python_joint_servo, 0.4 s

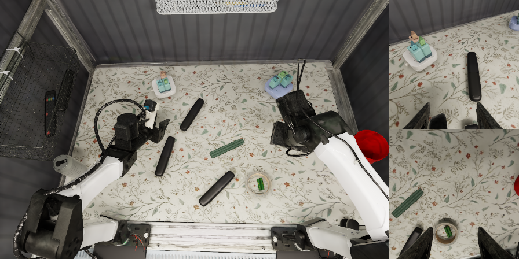R joints 19 79 75 -68 12 33, 283 -241 191, 32 -9 -94, -26 -97 0, 55. L joints -13 82 36 17 11 7, 390 181 132, 79 -38 -48, -45 -89 -2, 54. Camera -1 -3 868, 42 7 -90, 2 -100 -6
right.servo_j([0.324, 1.383, 1.301, -1.191, 0.205, 0.573])
right.gripper.move(0.055)
left.servo_j([-0.223, 1.433, 0.636, 0.295, 0.196, 0.128])
left.gripper.move(0.054)

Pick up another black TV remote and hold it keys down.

right.gripper.move(0.056)
left.servo_j([-0.279, 1.533, 0.628, 0.471, 0.155, 0.090])
left.gripper.move(0.053)
